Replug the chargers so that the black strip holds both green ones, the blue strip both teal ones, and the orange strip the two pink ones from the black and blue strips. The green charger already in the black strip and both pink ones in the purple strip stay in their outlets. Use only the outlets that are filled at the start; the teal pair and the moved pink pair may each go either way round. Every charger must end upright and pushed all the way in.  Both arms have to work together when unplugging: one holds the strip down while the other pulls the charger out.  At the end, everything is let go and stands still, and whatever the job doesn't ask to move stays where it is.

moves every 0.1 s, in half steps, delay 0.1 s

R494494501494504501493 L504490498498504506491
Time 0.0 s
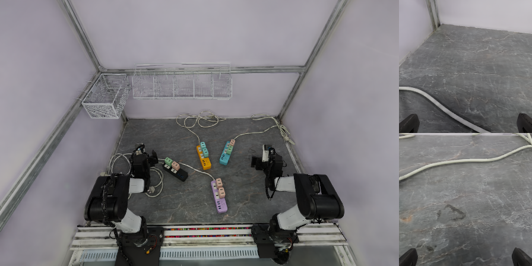C550 R587707375503549587600499497093 L419699378472536589596505528093

R489488502489506502493 L507482497498508511491
R462466514478514507479 L524460489495516523477
R442438529475524510483 L540440486492522533481
R430434533473528511477 L558440481493524536471
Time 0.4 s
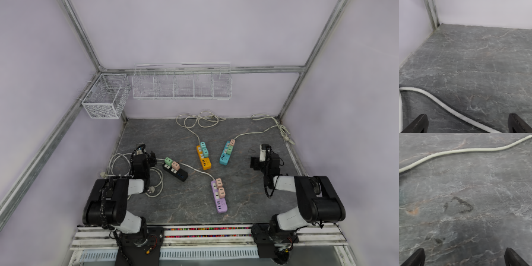C550 R580704377502557582600501497069 L421695377475536590597512523066

R437456519468530508485 L563454477490522537480
R450484500462532506492 L558468474487518534490
R477504492469528504500 L534480481490510527500
R472504496470526502493 L537474484492508526482
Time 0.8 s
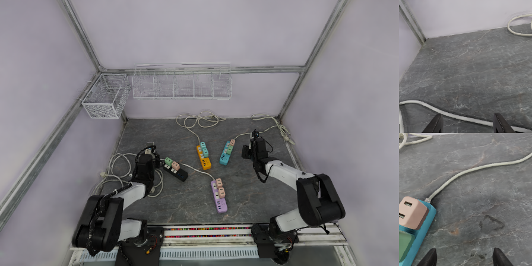C550 R566695382504566575599505490055 L433690373482537591596527507047

R464498500473526501493 L549472484494508527482
R444480516474526502500 L568462480495510530490
R455480511483520503500 L549460487500506522500
R461484505480522501500 L543462490500502522483
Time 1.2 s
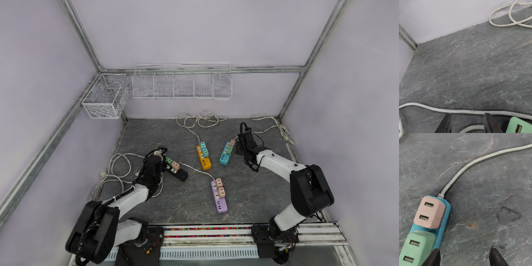C550 R555693385507574567598506483048 L445688369487539591592539496029

R460490502476524501500 L545470489499500523484
R445484514473526501500 L564468487498504525492
R456486505480520501500 L549470491500502519500
R469494496477522499500 L544476495498500521492
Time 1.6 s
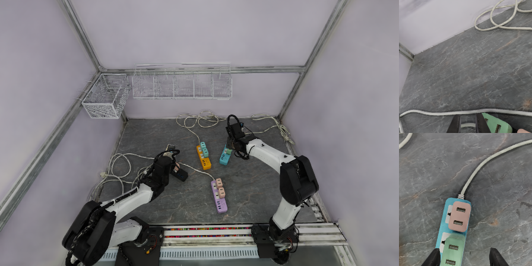C550 R545691389509580559597508475048 L456685367490538592587548490014

R479500491472524499500 L551484495497500522492
R468498501471526500500 L567484496495504526500
R477500495477520499500 L554482497498502521500
R490504482478516497500 L548482500498500521496
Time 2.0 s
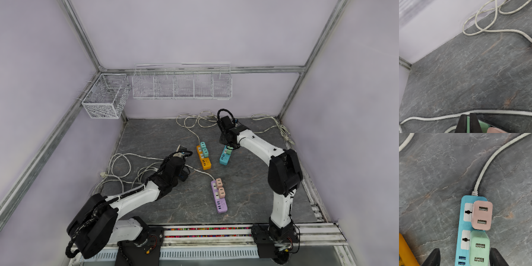C550 R538690392512586550594507466048 L467684365491540591582556484002

R503508478478514497500 L554484502498500521500
R503504485481512500500 L569486505496504524500
R500504488486510500500 L553486504500502519500
R504504486489508498500 L550488504498502521500
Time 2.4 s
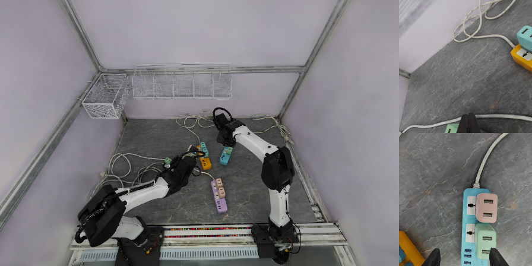C550 R538691390514590542592504461048 L478683366493541591575562478000

R508502488492506497500 L555490507497502522500
R505500492494504498500 L574488511498504525500
R503498495 L558490507498504521500
R502498497 L551492507497504522500
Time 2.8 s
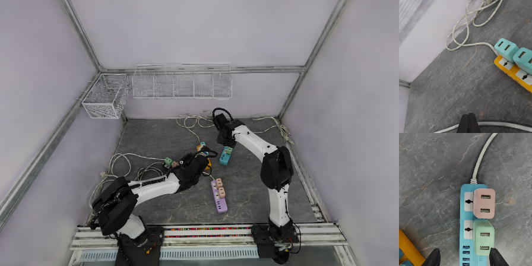C550 R538691389515590540592503460048 L490683366494542591569568473000

R504498498 L553494511498504525500
R504500498 L572492514497508527500
R504502498 L557494509497506522500
L552498508497508527500
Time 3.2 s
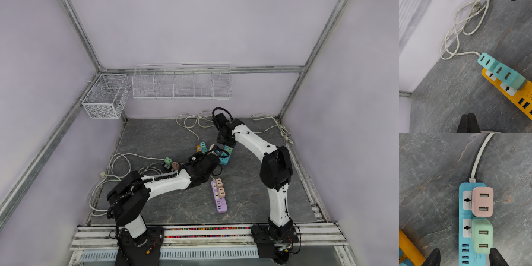C550 R538691389515591539591502459048 L501683368495543590561573468000

L546498511496506528500
L549498516497508529500
L546500511497508527500
L523500505498504521500
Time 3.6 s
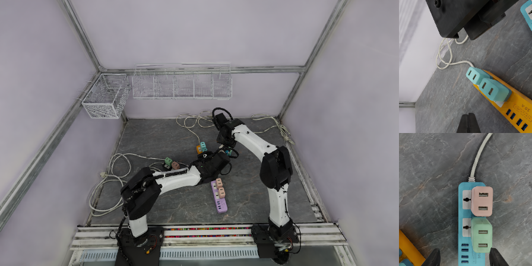C550 R538691389515591539591502459048 L510683370496545589551578463000

L518500505498504521500
L518500505497506522500
L522498507497506522500
L520500506498506521500
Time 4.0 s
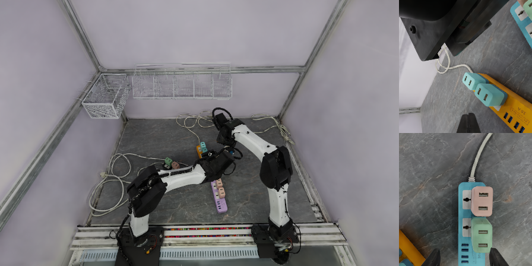C550 R538691389515591539591502459048 L513684371496546589543581460000

L517500504498506518500
L517502504498506518500
L514500504497504515500
L515500503497506515500
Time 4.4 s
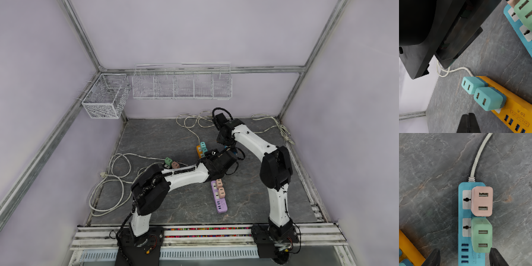C550 R538691389515591539591502459048 L516684372496547588536583458000

L513502502497508519500
L512502500497508515500
L509502501498506511500
L506502499498504506500
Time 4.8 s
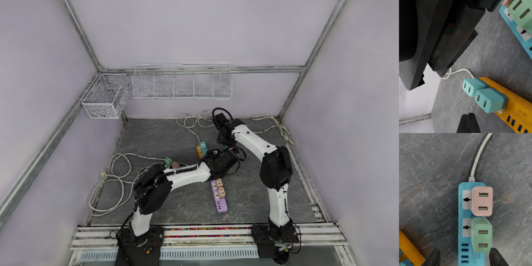C550 R538691389515591539591502459048 L517684372496548588530584456000

L506502499
L506502499
L506502499
L506502499
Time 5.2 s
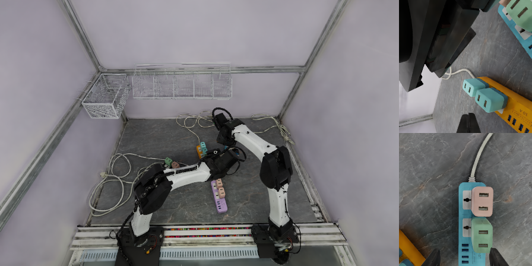C550 R538691389515591539591502459048 L517684372496548588529585455000

L504500501
hold
hold
hold
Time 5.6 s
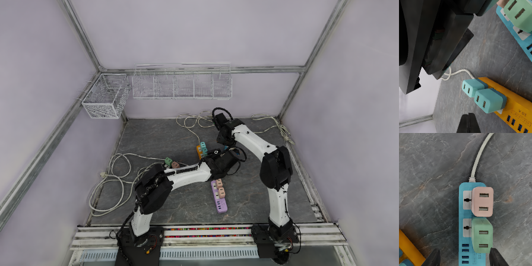C550 R538691389515591539591502459048 L517685372496548588528585455000

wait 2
R498486506 L508496503500502507500
R500472512 L517490507500504512500
R500458522 L541482517501508520500
R505448525501500498500 L558478521501512527500
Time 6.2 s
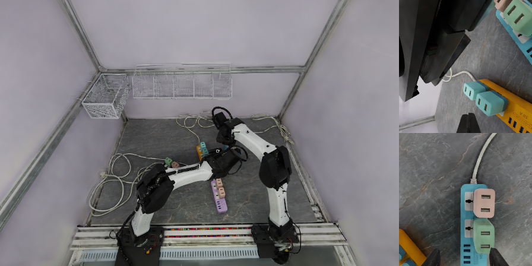C550 R537688391515591540591503459048 L521683373496548588524585454000

R511456519 L555482522500512529500
R517476507 L554498519500510533500
R517492497494500494500 L554512519499510535500
R514500493493500496500 L556518520500508533500
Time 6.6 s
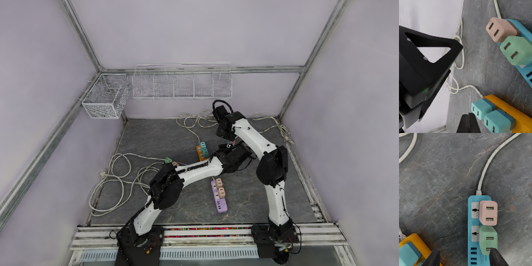C550 R538683394514590541591504459048 L534681378498548588512587453000

R516512494 L542544509500508536500
R520522492499500497500 L527562499502508537500
R521528490 L516564494501508534500
R521526483 L501562491504506527500
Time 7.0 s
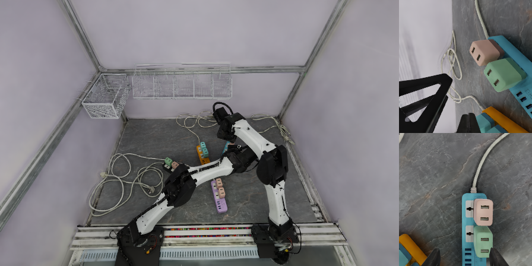C550 R540691392518592535591499458048 L542691378497549587494587451000

R515504488511498505500 L491550492507502519500
R511492491514498507500 L484538492508500513500
R507484497516500508500 L483532493509498508500
R503484502514500507500 L486524496508498505500
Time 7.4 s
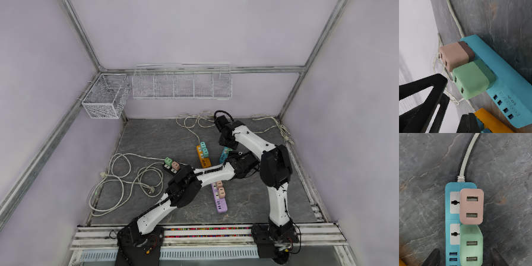C550 R542697388518592535591498459048 L542700376496550587484585450000

R502482504513500506500 L488514497508498503500
R503482502511500505500 L488508497509498501500
R503480499509500504500 L487508498509496501500
R504478498509500504500 L485506497508496503500
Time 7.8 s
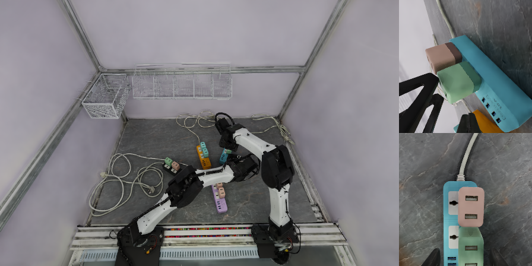C550 R543700388517591537591499459048 L541704375496550587482585450000

R505478496509500504500 L485500497509496501500
R505480496509500504500 L483504496508496503500
R505478496509500504500 L482506495508496503500
R503474499509500504500 L487496498507496500500
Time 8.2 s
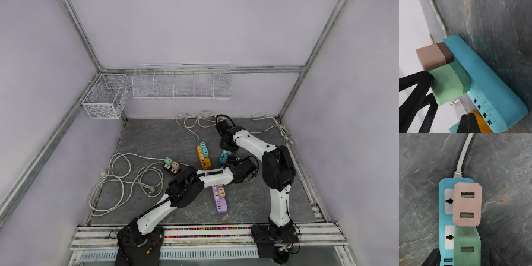C550 R543702387517591537591500459048 L540707374496549587481585451000

R502470501509500504500 L488490500507496500500
R501468503508500503500 L489486502507496500500
R501468503508500503500 L487486501507496500500
R502468501508500503500 L487486501507496500500
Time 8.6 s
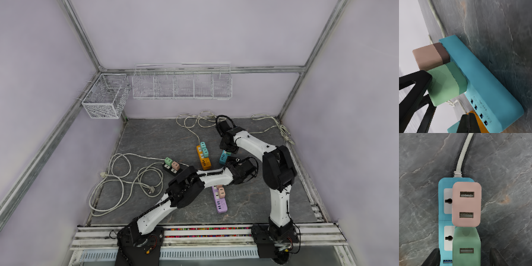C550 R543702387517591538591500459048 L541707374496549587481585451000

R502468501508500503500 L487488501507496500500
R502472501506500502500 L490484501506496499500
R502482501 L494480501506496499500
R503496499 L499476502505498496500
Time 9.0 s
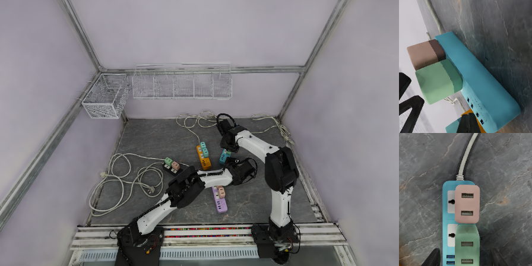C550 R543698387515590541591503459048 L539708374494548588480586452000

L499480502
L502482501
L502486501
L502492501
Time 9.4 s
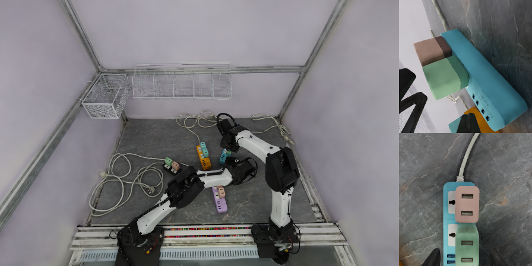C550 R543698387515590541591503459048 L539706374494546589482587454000

hold
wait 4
R500512500 L501510503
R500522500 L502518508498498499500
R502536501 L501530513
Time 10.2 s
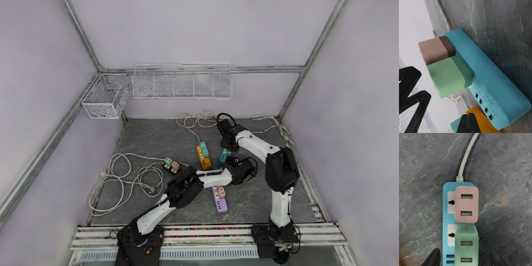C550 R543698387516590541591503459048 L539705374494546589482587454000

R501544503 L502538516
R498542506 L506542513499498497500
R498536511 L505552511496500499500
R498532511 L501560510
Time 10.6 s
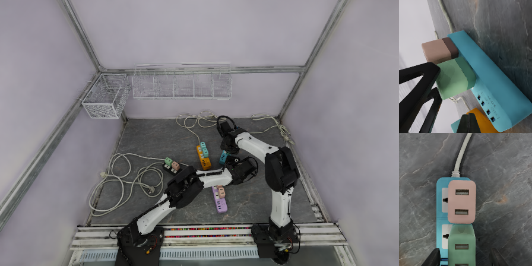C550 R544702386516590540591502459048 L540705375495545589484588455000

R498532511 L499566509492500504500
R497532508 L497570508491500506500
R498530506 L497572505490502508500
R499528504 L495572504488502507500
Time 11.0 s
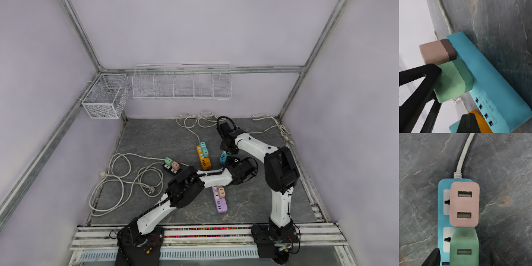C550 R544703386516590542591503459048 L540707375495545589484588455000

R499526504 L498568503488502507500
R499524504 L496566502489502505500
R499526504 L496564502489502505500
R501522503 L496562502489502505500
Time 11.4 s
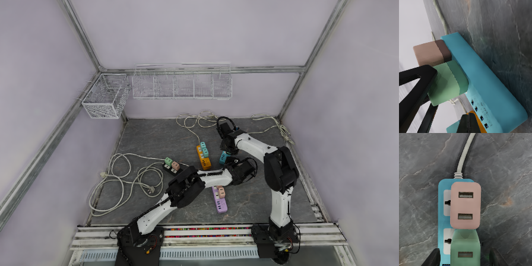C550 R543705387516590541591503459048 L540708375495546589484587454000

R502514501 L496560502491502506500
L495560504491502506500
L496554502491500506500
L497534501493500503500
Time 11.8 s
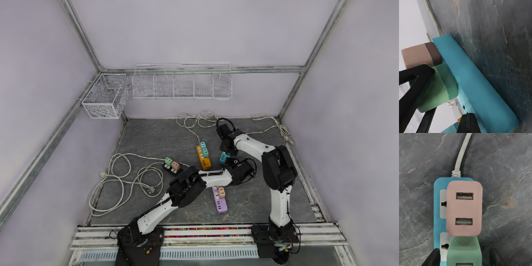C550 R544707387516590541591502459048 L539712375494547588482586453000

L498522499493502503500
L497522498495502504500
L497522498495502504500
L497522498495502504500
L497520498495502504500
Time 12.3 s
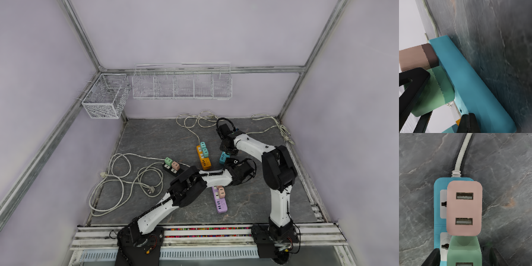C550 R544707387516590541591502459048 L540712376495547588483587453000

L495520497495502504500
L495520497495502504500
L495520497495502504500
L496518495495502504500
L496518495494502506500
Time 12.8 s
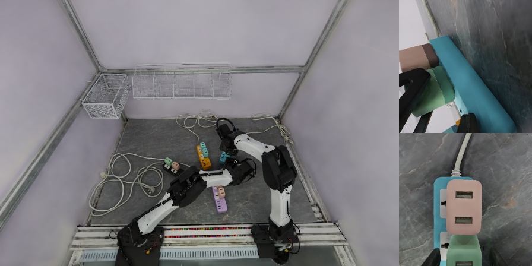C550 R544707387516590541591502459048 L540712376495547588484587453000

L494518494494502506500
L494518494494502506500
L494518494494502506500
L494518494494502506500
L496522495494502506500
L497526498492502504500
R500498500501500503460 L495526497492502504500
R500498500501500503460 L496526495494502506500
R500498500501500503473 L494526494494502506500
R500498500502500501475 L494524494494502506500
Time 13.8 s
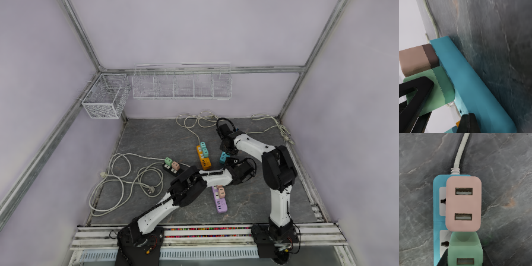C550 R544707387516590541591502459026 L540713377495547588484587453000

R500498500502500501475 L494524494494502506500
R500498500500500500475 L494524494494502506500
R500492500 L494524494494502506500
R500488500 L494524494494502506500
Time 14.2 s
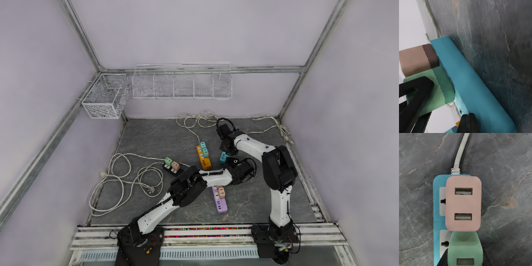C550 R544707387516590541591503459026 L540713377495547588484587453000

R498482499 L494524494494502506500
R498476499 L494524494494502506500
R498474499 L494524494494502506500
R498468499 L493524493494502506500
R498464499 L493524493494502506500
R498464499 L493526493493502507500
R498466499 L493526493493502507500
R498466499 L493524493493502507500
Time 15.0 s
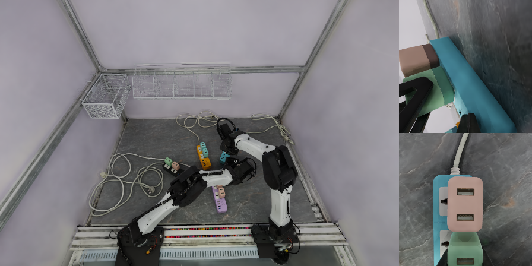C550 R544707387515590540591503459026 L540713377495547588485587453000

R498466499 L493524493493502507500
R498466499 L493526493493502507500
R498466499 L493524493493502507500
R498468499 L491526492493502507500
R499474502 L491526492493502507500
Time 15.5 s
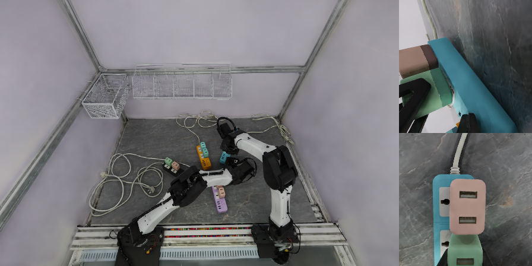C550 R544705387516591539591502458026 L541713377496547588485587453000

R501482503 L490524493493502507500
R501496503 L491524492493502507500
R498506506 L491524492493502507500
R498510506 L491524492493502507500
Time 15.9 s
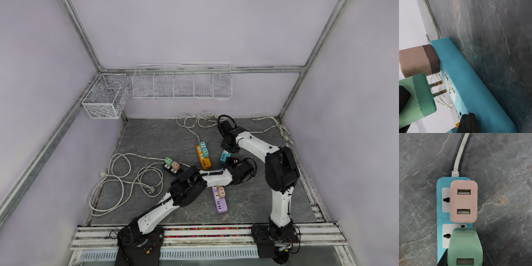C550 R545701386516590539591502458026 L541713377496547588485587453000

R498508506 L491524492493502507500
R497510505 L491524492493502507500
R497510505 L491524492493502507500
R496510502 L491524492493502507500
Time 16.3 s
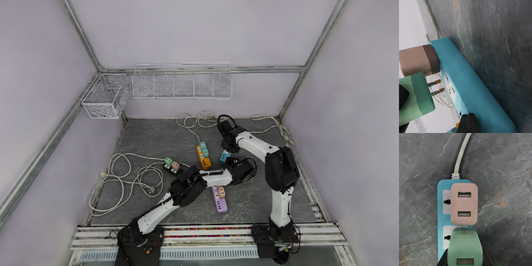C550 R544701387516590541591503458026 L541713377496547588485587453000

R498512499 L491524492493502507500
R499512497 L491524492493502507500
R502512497 L491524492493502507500
R503512495 L491524492493502507500
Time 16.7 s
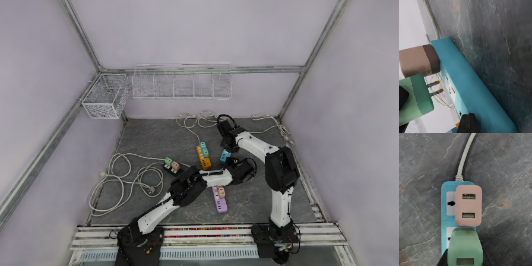C550 R544701388516589542591504458026 L541713377496547588485587453000

R503512495 L491524492493502507500
R502510497 L491524492493502507500
R501508498 L491524492493502507500
R500506500 L491524492493502507500
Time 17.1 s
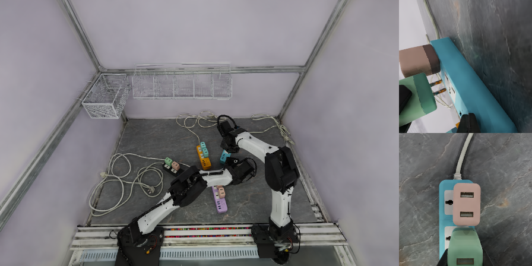C550 R544702387516590541591503458026 L541713377496547588485587453000

R500504500 L491524492493502507500
L491524492493502507500
L491524492493502507500
L491524492493502507500
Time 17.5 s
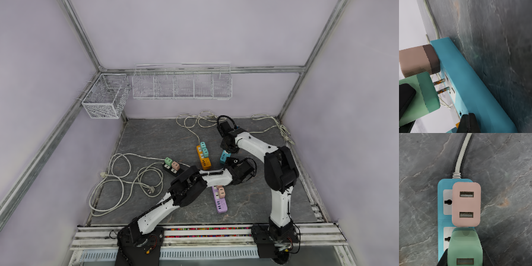C550 R544702387516590541591502458026 L541713377496547588485587453000

L491524492493502507500
R500486500 L493518496495502504500
R501474498 L498510499497502501500
R504462498499498502490 L505486496501500498500
R506448499499496502490 L513462494507498497500
R522426500494486498490 L520450487507498497500
R535412497489476495490 L525438480508498496500
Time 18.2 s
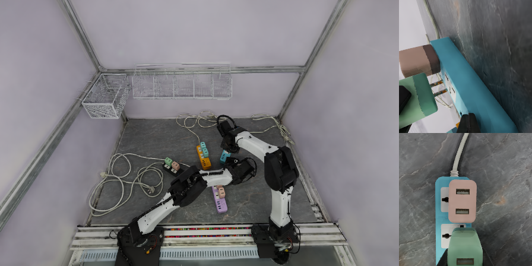C550 R545700386517591538592500460026 L541713377495548588484586452000

R555408489481468492490 L530430477507498493500
R568412477475460491490 L535422473508498491500
R570424462471456490490 L532410473509496489500
R570430452471452490490 L524396478510492488500
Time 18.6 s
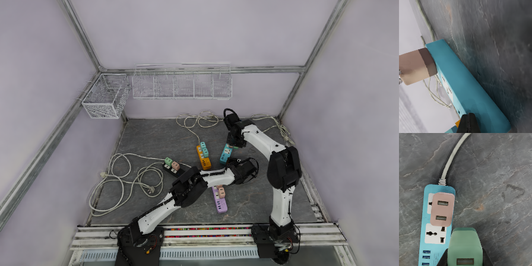C550 R555692387519593531596490474026 L543713374494552585480583448000

R563442448473454494490 L496370488511486483500
R555450450474456495490 L473352497512480479500
R546454456481460497490 L462348499513478477500
R525460466488470500490 L480342501516482475500
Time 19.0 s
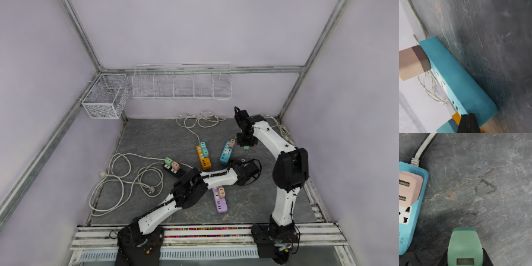C550 R566688381520596520598481494026 L539713370488557581479578442000

R508464477495480504490 L496336509523486469500
R498468482498488506490 L508342513527490470500
R495472485500494507490 L511354512526492472500
R514474476495488504490 L485352512524488470500
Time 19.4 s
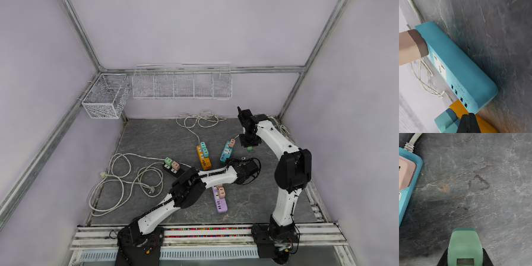C550 R567687380520596519598480502026 L537710369485559580482578440000

R514474476495490504490 L487352513526488472500
R530478469490484501490 L461352512524484470500
R539486463485480497490 L439366513519482474500
R547496454482474495490 L418402508514480478500
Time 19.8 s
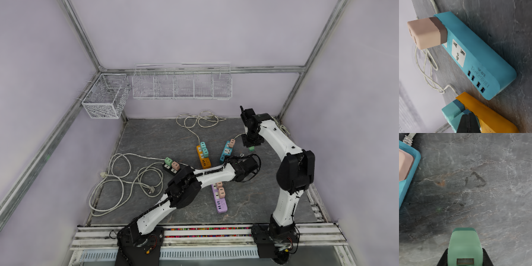C550 R571685378519597517597479509026 L532701370485558580490580440000

R550500449480470494490 L412422509513478477500
R547500450480470494490 L420438509514478476500
R545502453480468494490 L440460508515480474500
R544506452478468493490 L458478509516482472500
